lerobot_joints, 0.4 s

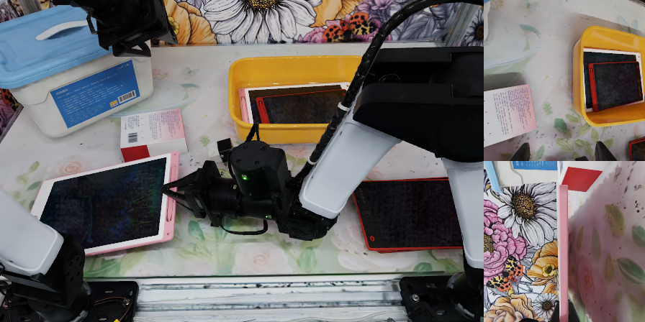R joints 68 120 43 65 -2 87, 172 164 65, 31 93 -22, -2 -22 -97, 5. L joints -13 85 82 -53 13 -25, 354 178 234, 48 -35 -80, 0 -92 40, 51. Camera -196 42 547, 67 0 -75, -1 -100 -1
{"right_j1.pos": 67.9, "right_j2.pos": 119.7, "right_j3.pos": 42.6, "right_j4.pos": 64.8, "right_j5.pos": -2.3, "right_j6.pos": 86.5, "right_grip.pos": 5, "left_j1.pos": -13.5, "left_j2.pos": 84.8, "left_j3.pos": 82.3, "left_j4.pos": -53.0, "left_j5.pos": 12.6, "left_j6.pos": -24.7, "left_grip.pos": 55}

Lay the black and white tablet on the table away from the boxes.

{"right_j1.pos": 68.4, "right_j2.pos": 121.2, "right_j3.pos": 43.3, "right_j4.pos": 65.2, "right_j5.pos": 1.4, "right_j6.pos": 86.1, "right_grip.pos": 0, "left_j1.pos": -13.5, "left_j2.pos": 84.8, "left_j3.pos": 82.3, "left_j4.pos": -53.0, "left_j5.pos": 12.6, "left_j6.pos": -24.7, "left_grip.pos": 54}
